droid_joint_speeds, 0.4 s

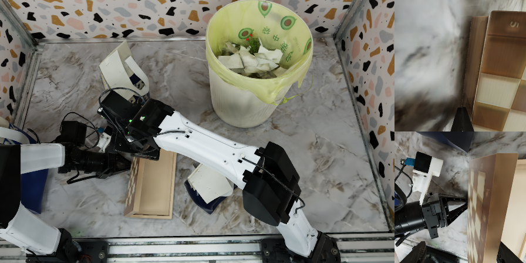R joints 58 123 113 -58 -5 64, 253 131 143, 12 36 -93, -6 -93 -37, 75. L joints -2 102 36 -15 52 -12, 251 166 14, 8 -79 -60, 7 -60 80, 0. Camera -21 -40 843, 42 0 -91, -2 -100 -1

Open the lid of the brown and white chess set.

[0.05, 0.23, 0.39, -0.02, -0.03, 0.09, 0.19, 0.13, -0.06, -0.03, -0.05, -0.01, 0.03, 1.00]
